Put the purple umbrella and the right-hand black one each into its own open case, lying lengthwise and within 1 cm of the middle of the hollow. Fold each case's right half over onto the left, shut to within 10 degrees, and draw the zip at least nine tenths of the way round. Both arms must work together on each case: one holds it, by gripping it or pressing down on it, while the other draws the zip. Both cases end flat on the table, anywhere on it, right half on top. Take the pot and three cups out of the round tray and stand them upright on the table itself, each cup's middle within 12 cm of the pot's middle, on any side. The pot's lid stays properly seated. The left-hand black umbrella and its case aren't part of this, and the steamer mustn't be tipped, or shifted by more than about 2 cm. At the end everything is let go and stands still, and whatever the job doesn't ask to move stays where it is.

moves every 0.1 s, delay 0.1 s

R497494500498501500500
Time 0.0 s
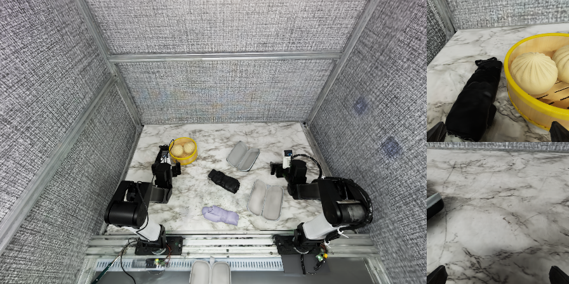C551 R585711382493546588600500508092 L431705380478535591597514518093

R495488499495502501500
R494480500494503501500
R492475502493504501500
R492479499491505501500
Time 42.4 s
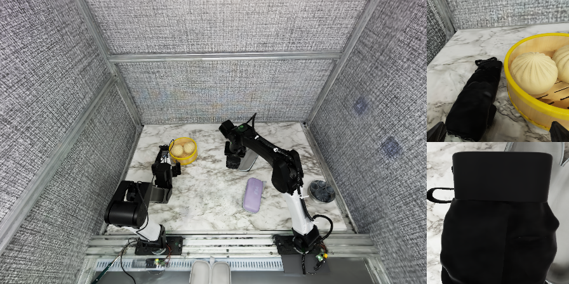C551 R523702388501597524597504478051 L431705380478535591597514518093

R518494527504526500490
R516494521503521499490
R516495518503516499490
R514496516503512499490
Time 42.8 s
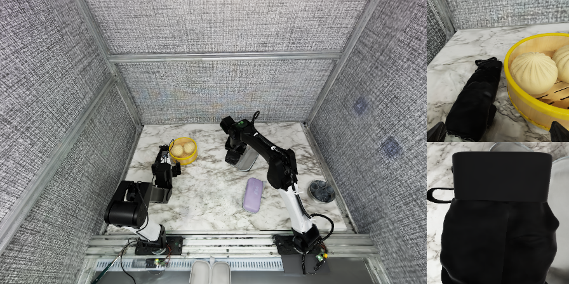C551 R525703394505597524591505459051 L431705380478535591597514518093

R514496515503509499490
R513496517503508498490
R513496518503507498490
R512496518503507498490
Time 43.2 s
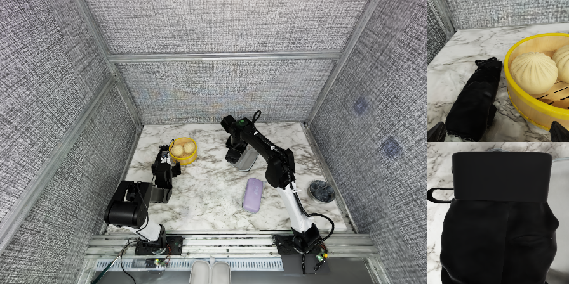C551 R527703397507597523588505453051 L431705380478535591597514518093

R513496515503506498490
R512495511503505498490
R511495509503504498490
R509494509503503498490
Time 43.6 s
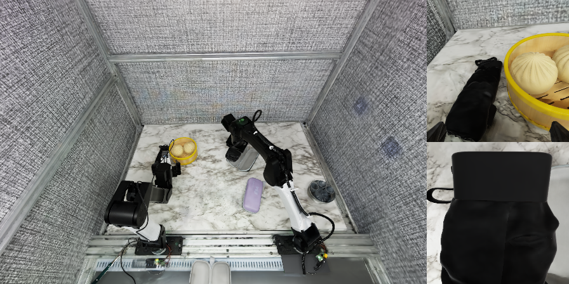C551 R528704398508597522586505449051 L431705380478535591597514518093

R508494509504502499490
R508494510504502499490
R508494510504502499490
R508494509504502499490
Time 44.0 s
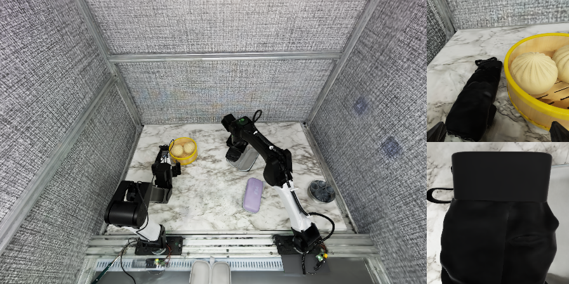C551 R529704398509597522586504449051 L431705380478535591597514518093

R505494507503501499490
R501494505
R498495503
hold
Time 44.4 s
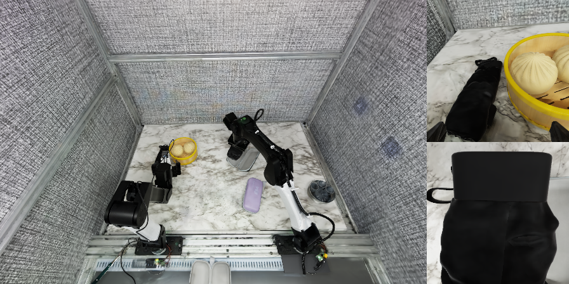C551 R530702401509596526585506448051 L431705380478535591597514518093

R499503498
R500504497
R499504497
R499503498
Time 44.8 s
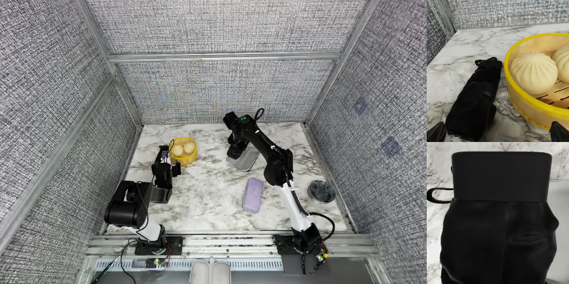C551 R530702401509596526585506448051 L431705380478535591597514518093

R500503498
R500502499
hold
hold
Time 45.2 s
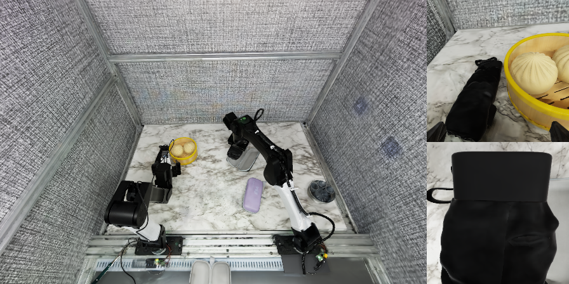C551 R530702400510596525585505448051 L431705380478535591597514518093

hold
R499503500501500502490
R499506500501500503490
R499509500502500505490
R497500503505500508490
R494491506508500511490
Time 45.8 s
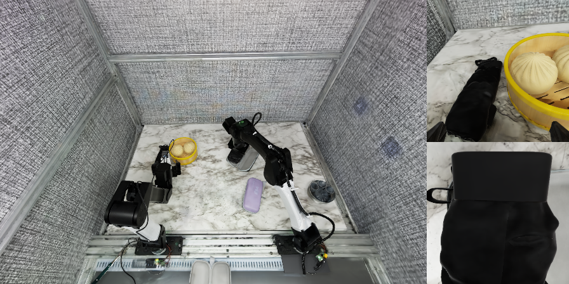C551 R532712398513597520585500447051 L431705380478535591597514518093

R493485510510500512490
R493486511510500513490
R493491510509500513490
R493495509508499513490
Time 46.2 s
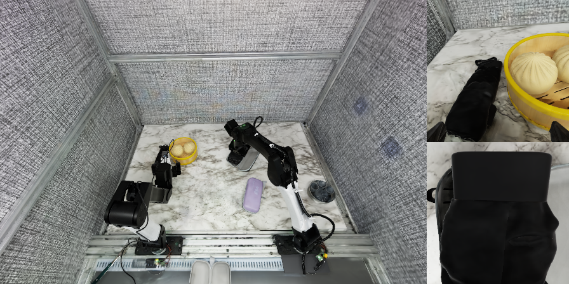C551 R532714398506597524584507447051 L431705380478535591597514518093

R492496509508499513490
R491496509508499512490
R490496510508499511490
R490490510507499509490
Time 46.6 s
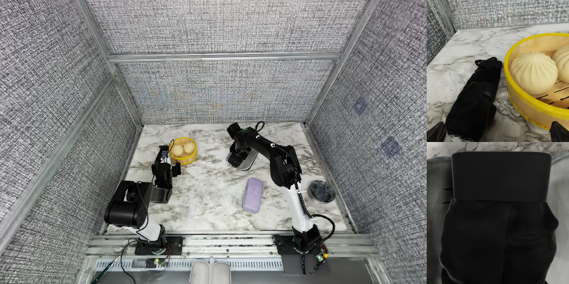C551 R532720399501597525583513446051 L431705380478535591597514518093

R490493509506499507490
R491497508504499505490
R492498506502499503490
R493500504500499501490
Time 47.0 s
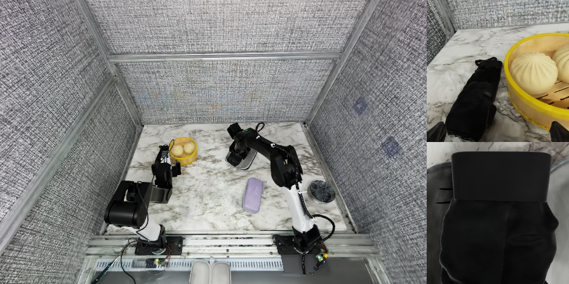C551 R531719400499596528583516447051 L431705380478535591597514518093

R493502504499499500490
R494503503499499499490
R496504501498499498490
R497504500498499497490
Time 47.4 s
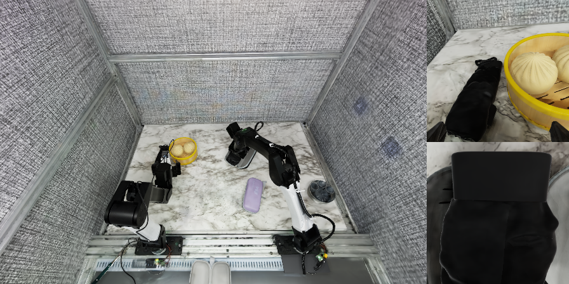C551 R530720402500596527583515447051 L431705380478535591597514518093

R497504500497499496490
R497505499497499495490
R497505498497499495490
R498506497497500495490
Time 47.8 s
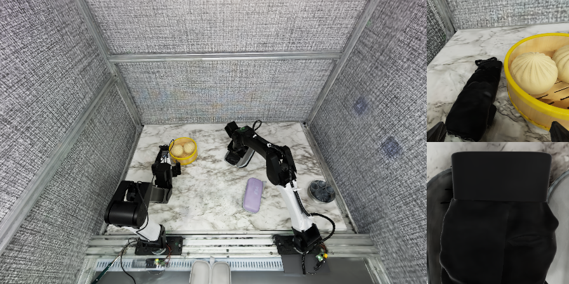C551 R529721403503597526584511447051 L431705380478535591597514518093

R498506496497500495490
R499505496497500496490
R499505495497500498490
R500504495
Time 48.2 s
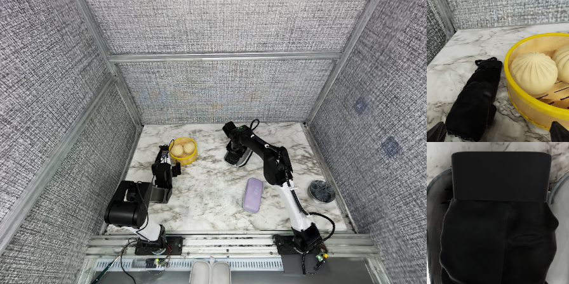C551 R528721403506597524585508447051 L431705380478535591597514518093

R500504495
R500504496
R500504496
R500503496
R500503496
R500503497
R500503497
R500503497
R500503497
R500503498
R500503498
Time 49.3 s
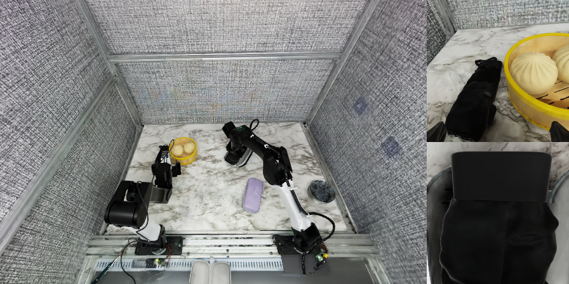C551 R528721403506597524584508447052 L431705380478535591597514518093

R500502498
R501502499
hold
hold
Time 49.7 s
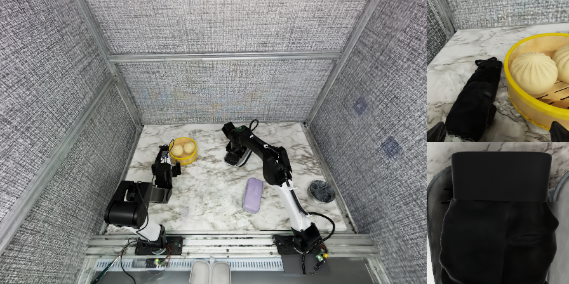C551 R528722403507597523585507447052 L431705380478535591597514518093

hold
R501500500500500500514
R500500500500500500514
R500500500500500500511
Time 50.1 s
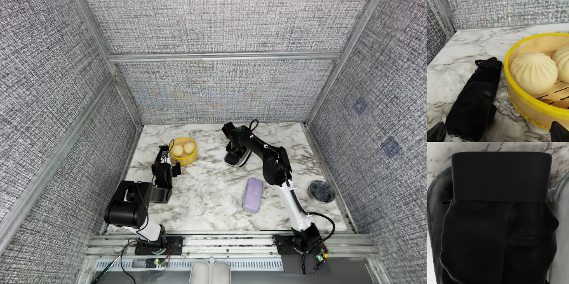C551 R528722403506597523585507447063 L431705380478535591597514518093

hold
hold
hold
R501489500
R500478500
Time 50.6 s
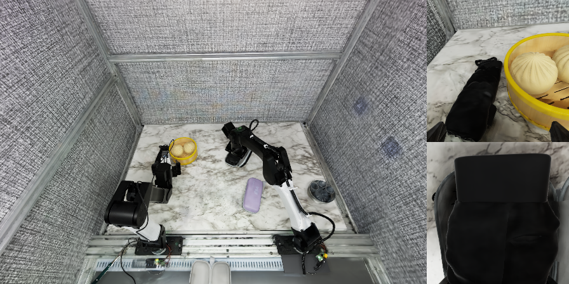C551 R528722402507597523585507447064 L431705380478535591597514518093

R500468500501500499500
R499462502
R501460501507500494491
R502459501511501489491
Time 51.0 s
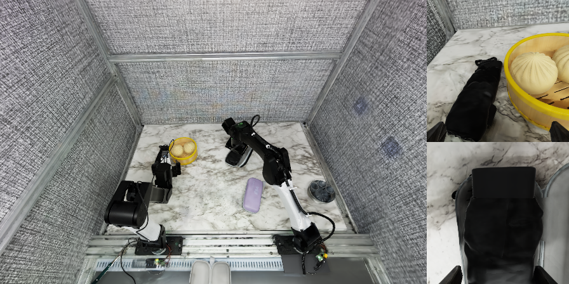C551 R528711403507597525584508447061 L431705380478535591597514518093

R506459498514501484482
R506452498517501483482
R514454497516501486482
R521451496515501491482
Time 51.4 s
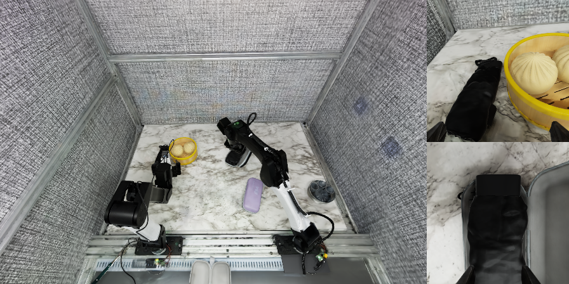C551 R528707400522592531586497448036 L431705380478535591597514518093

R523454497513501496482
R516460503513501499482
R510469507512501501486
R509477507510501501489
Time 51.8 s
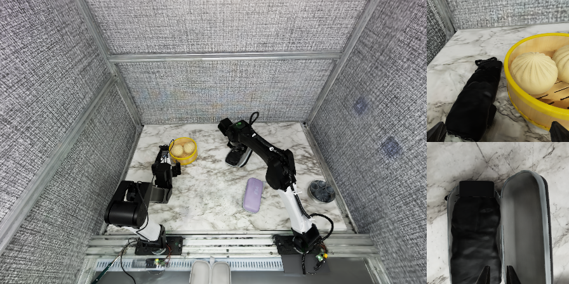C551 R534699396527590535585494448007 L431705380478535591597514518093

R510479505508500501493
R510476506509500502500
R510472507509500503500
R507472508509500503500
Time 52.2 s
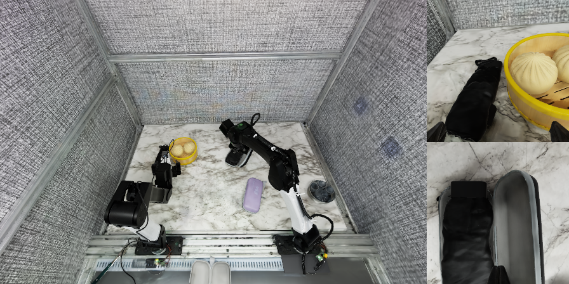C551 R536700395528590534585493448000 L431705380478535591597514518093

R504475509509500503500
R502478508508500502500
R502480507508499502500
R502479507508499502500
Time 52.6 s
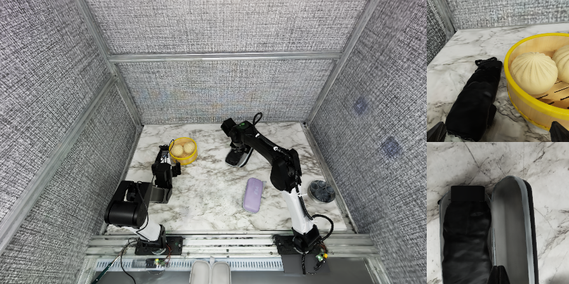C551 R537699395528589535585495447000 L431705380478535591597514518093

R502479507508499502500
R501479508507500502500
R501486506505500501500
R501495504
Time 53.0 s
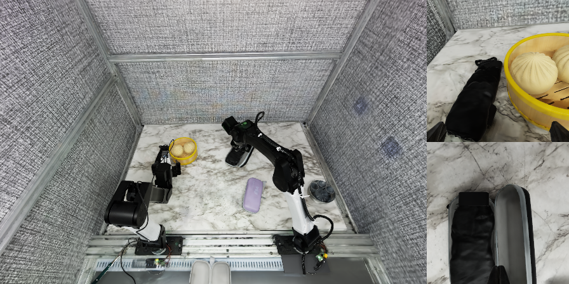C551 R537694396526588541585499447000 L431705380478535591597514518093

R500499503
hold
hold
hold
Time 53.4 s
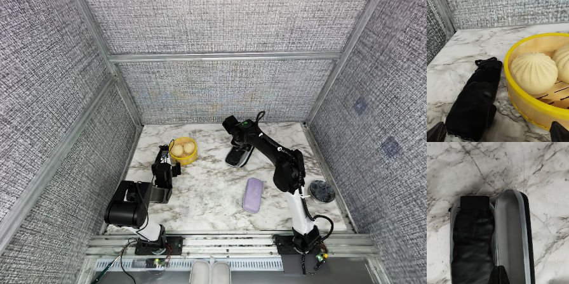C551 R538694397526587541585499448000 L431705380478535591597514518093

hold
hold
R500502499
R500503499
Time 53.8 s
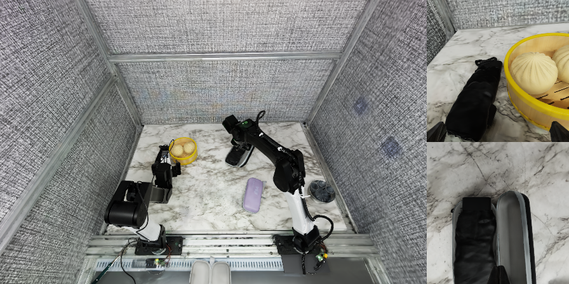C551 R537693397526587542585500448000 L431705380478535591597514518093

R500503499
R511503495498500502500
R521503491497499504500
R533502485496498507500
R536496484497496510500
R520493490500496510500
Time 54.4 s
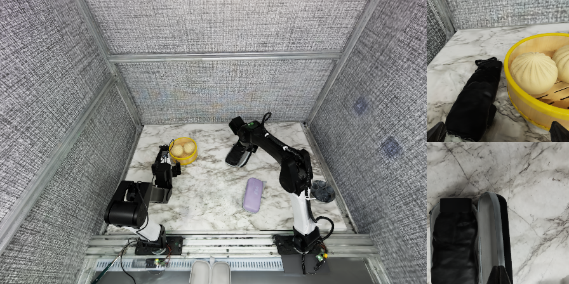C551 R549695393525589537584498446000 L431705380478535591597514518093

R515502491500495511500
R514515490499494511500
R509519489497494509500
R503524496499495507500
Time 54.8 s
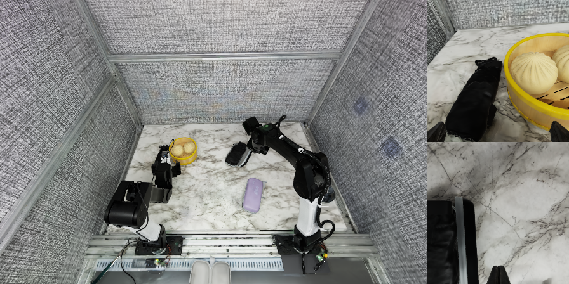C551 R558697389519592535585502448000 L431705380478535591597514518093

R493530502502496507500
R491537500501496506500
R477528507501497505500
R463515518502497505500
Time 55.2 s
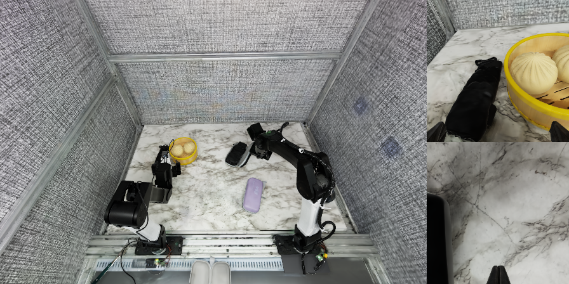C551 R559706389517592535586504449000 L431705380478535591597514518093

R462510520502498504500
R457508520501498504500
R458506517
R468506512
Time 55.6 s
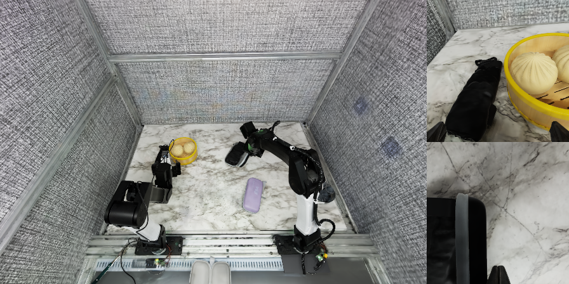C551 R548706398513591539587509451000 L431705380478535591597514518093

R468509508497501501500
R469512505495501500500
R466513509496501500500
R467515507496501499500
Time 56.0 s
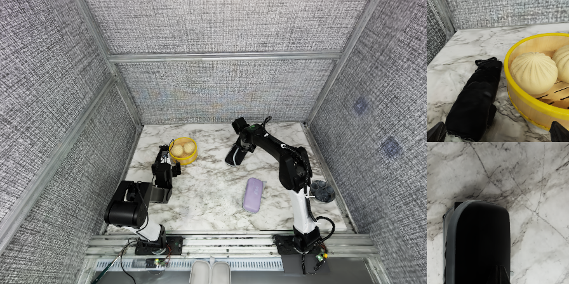C551 R538705404511591541587511452000 L431705380478535591597514518093

R477515500495501499500
R483518498495501498500
R488519497495501498500
R487520498496501498500
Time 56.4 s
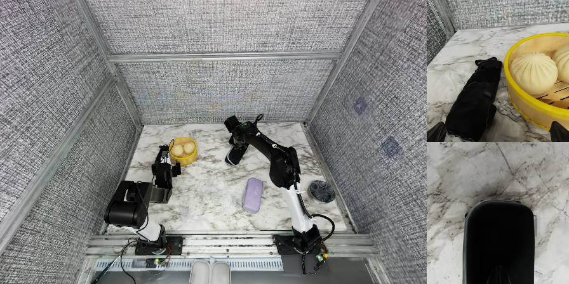C551 R532706407511591540587511451000 L431705380478535591597514518093

R488520497496500499500
R490520495496500499500
R491520494497500499500
R492521495
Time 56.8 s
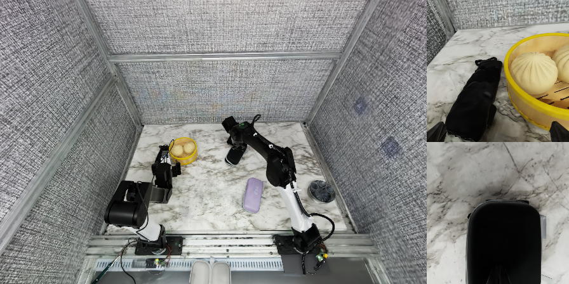C551 R530709408512591539587510451000 L431705380478535591597514518093

R491522495
R491524496
R492524496497500499500
R493523495497500499500
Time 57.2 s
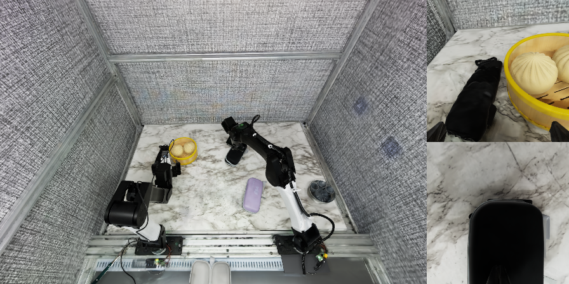C551 R529710408512591540587510451000 L431705380478535591597514518093

R494520494497500499500
R494517495
R494517494
R494517494
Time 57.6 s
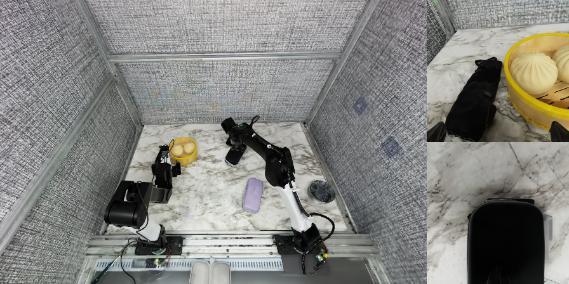C551 R529711408512591539587510451000 L431705380478535591597514518093

R495516494
R497512495
R500508497
R501506497
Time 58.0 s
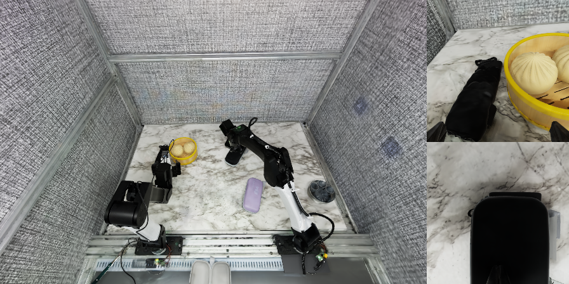C551 R528713407512591539587509451000 L431705380478535591597514518093

R500506497
R500506497
R501505497
R501505497
R501505497
R500505497
R500504497
R500504497
R500503497
R500503498
R500503498
R500503498
R500503498
R500503498
R501502498
R501502498
R501502498
R501502498
R501502498
R501502498
R501502498
R501502498
R496488490499500500518
R492474482498500500518
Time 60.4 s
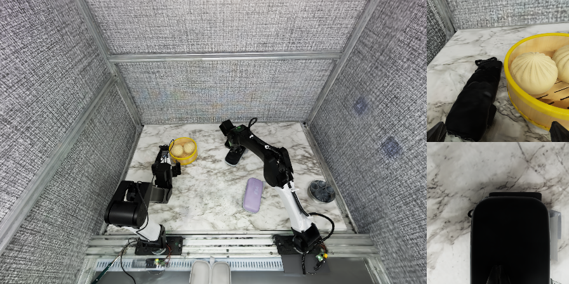C551 R527714407512591539586510451004 L431705380478535591597514518093

R490470475497500499532
R492468471496501498519
R491467477498501500529
R491464483500502501520
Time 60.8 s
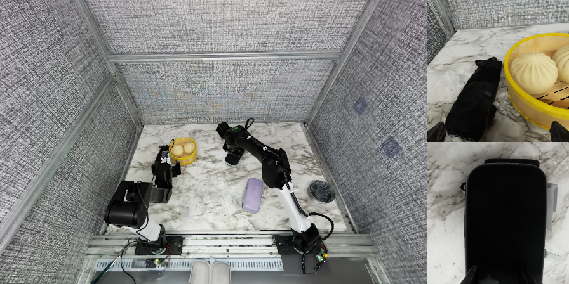C551 R525713397516595528588500452045 L431705380478535591597514518093

R493464497505502503510
R492464501507502504519
R492465503508502504518
R491464503508502504509
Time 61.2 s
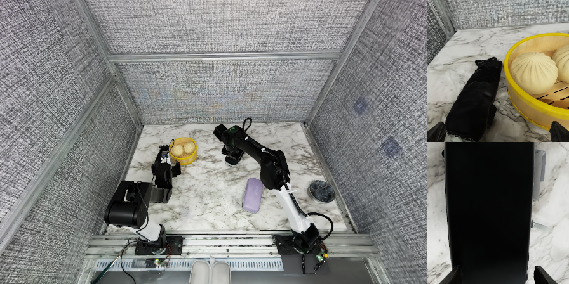C551 R524713391518596521587494451074 L431705380478535591597514518093

R490464507510501505500
R490464509510501505519
R491466509510501505519
R491465509510502505510
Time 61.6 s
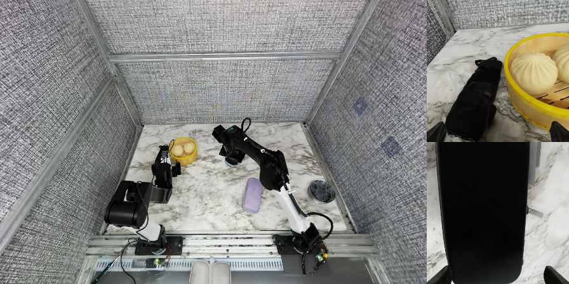C551 R523712388519597518587492452092 L431705380478535591597514518093

R490465508510501505500
R489465509511501505500
R490466512511501505500
R491466515512501505500
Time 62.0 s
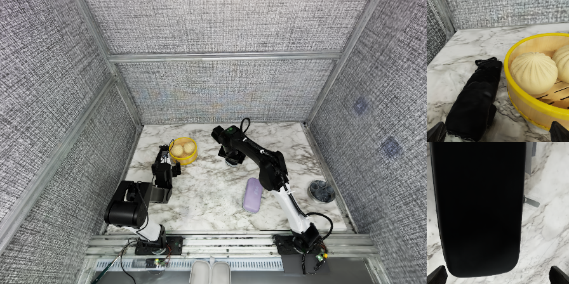C551 R522711385519597516587490452092 L431705380478535591597514518093

R492467517513501505500
R493468517513501505500
R493469517513501505500
R494469517513501505500
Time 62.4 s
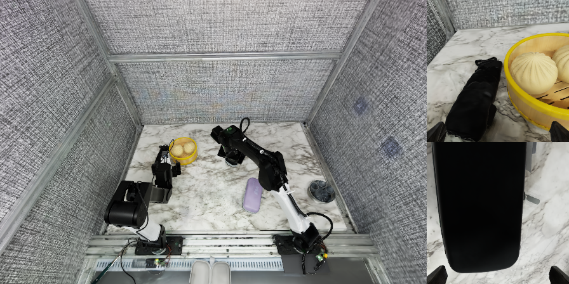C551 R522710385519597516587491452092 L431705380478535591597514518093

R494470516512501505500
R495472515511501504500
R497474511509501504500
R499480507506500503500
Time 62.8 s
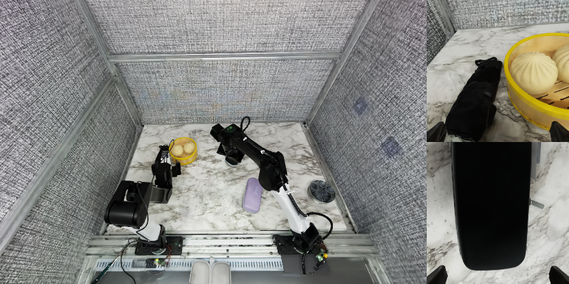C551 R520706389516596523587497450092 L431705380478535591597514518093

R500490502503500501500
hold
R501507499
R501508499
